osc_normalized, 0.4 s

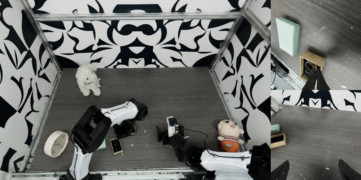R 250 -116 97, 91 23 -35, 25 -97 1, 90. L 208 131 43, -22 39 -89, 41 -79 -45, 2. Camera -104 56 876, 60 -1 -80, -1 -100 1

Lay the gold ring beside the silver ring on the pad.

[0.000, 0.000, 0.000, 0.000, 0.000, 0.000, -1.00, 0.002, 0.020, -0.004, 0.013, 0.013, 0.036, 1.00]
